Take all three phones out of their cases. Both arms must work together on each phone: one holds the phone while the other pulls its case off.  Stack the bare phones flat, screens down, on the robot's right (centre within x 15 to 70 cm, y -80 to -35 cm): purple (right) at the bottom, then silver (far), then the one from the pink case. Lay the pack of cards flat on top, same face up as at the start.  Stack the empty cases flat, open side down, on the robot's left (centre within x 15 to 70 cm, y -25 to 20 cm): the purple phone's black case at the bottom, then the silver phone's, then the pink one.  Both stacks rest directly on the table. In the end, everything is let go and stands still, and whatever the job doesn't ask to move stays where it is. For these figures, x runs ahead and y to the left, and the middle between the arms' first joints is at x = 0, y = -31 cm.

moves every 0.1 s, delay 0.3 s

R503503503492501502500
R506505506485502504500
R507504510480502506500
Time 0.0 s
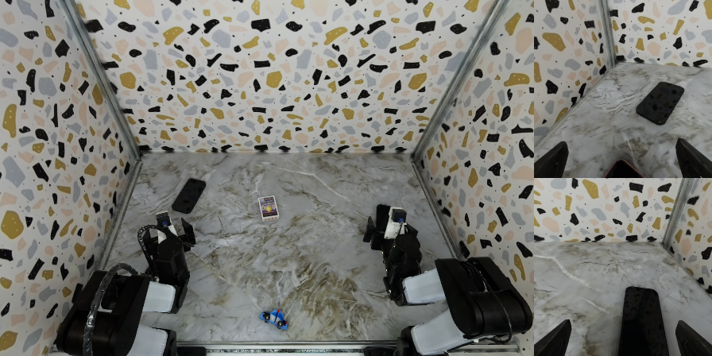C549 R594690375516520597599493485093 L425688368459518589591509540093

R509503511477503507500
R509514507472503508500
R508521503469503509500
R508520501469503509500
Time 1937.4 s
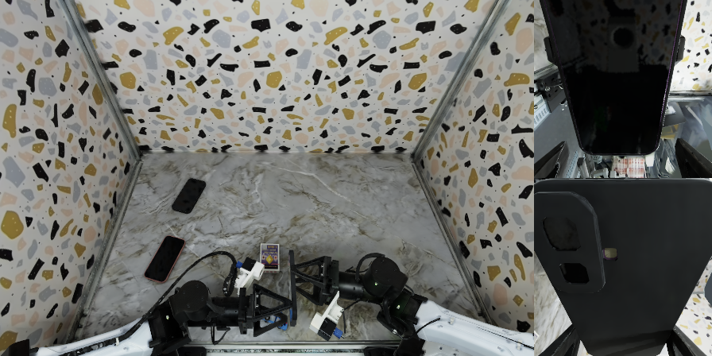C549 R514661315401502515498400501074 L512659297600500501500400501091

L503502500
L505502500500501499500
L505500500
L505499500501500497500
L504499499501500497500
L502500499
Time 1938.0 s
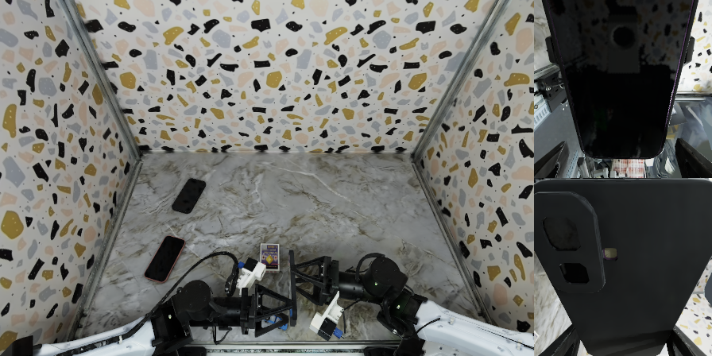C549 R514661315401502515498400501074 L514660297600501500501400502091

hold
L499503500
L499505500
L499506500
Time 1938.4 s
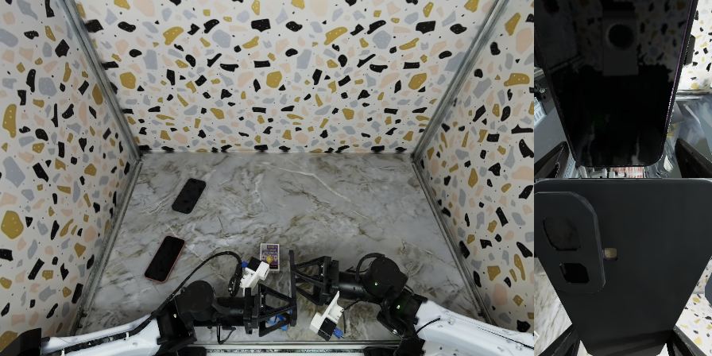C549 R514661315401502515498400502074 L515659297600498500498400501091

L499507500
L499507500
L499507500
L499506500
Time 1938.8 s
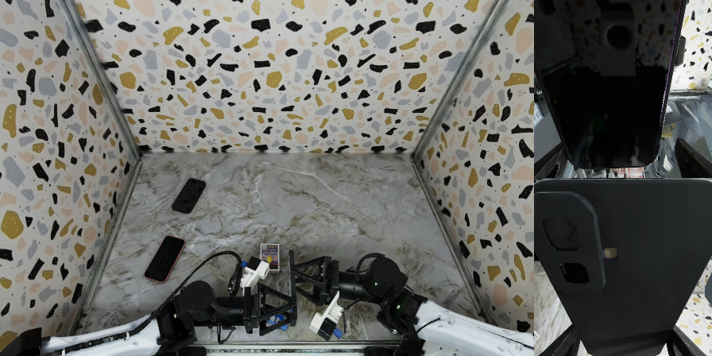C549 R514661315401502515498400502074 L515658297600497500497400500091

L500503500
hold
hold
hold
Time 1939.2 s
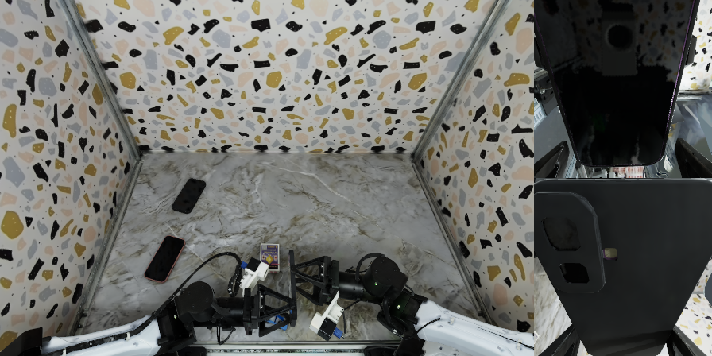C549 R514661315401502515498400502074 L515660297600498500498400501091

L500500500500500500495
L500500500500500500495
L500500500500500500495
L500500500500500500495
L500500500500500500495
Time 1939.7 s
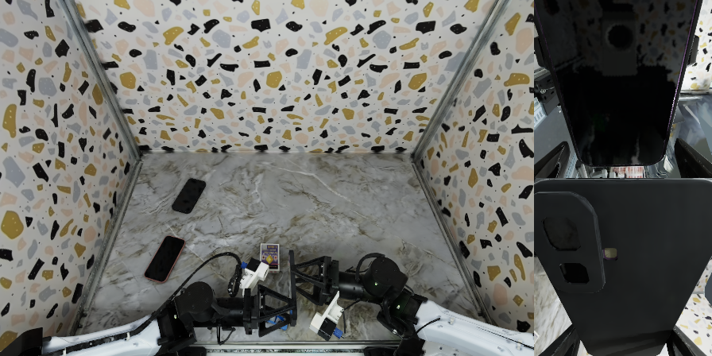C549 R514661315401502515498400502074 L515660297600498500498400501089

L500500500500500500495
L500500500500500500495
L500500500500500500495
L500500500500500500495
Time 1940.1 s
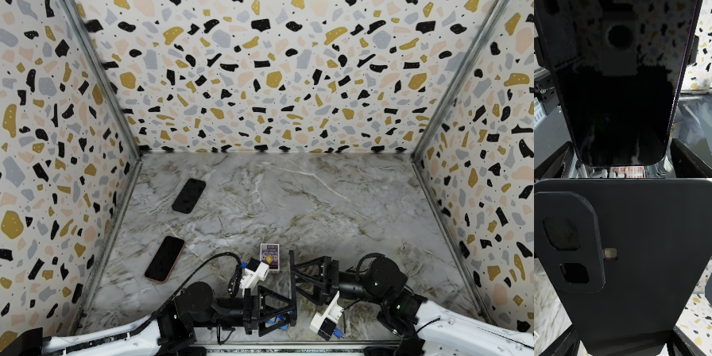C549 R514661315401502515498400502074 L515660297600498500498400501082

L500500500500500500495
L500500500500500500495
L500500500500500500495
L500500500500500500495
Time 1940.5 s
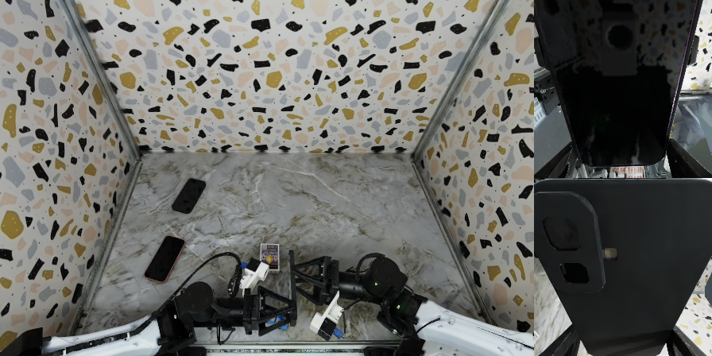C549 R514661315401502515498400502074 L515660297600498500498400501075

L500500500500500500495
L500500500500500500508
hold
hold
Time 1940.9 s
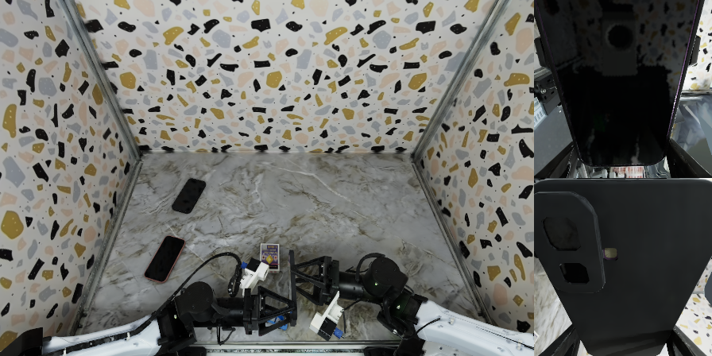C549 R514661315401502515498400502074 L515660297600498500498400501074

hold
L500500500500500500490
hold
hold
hold
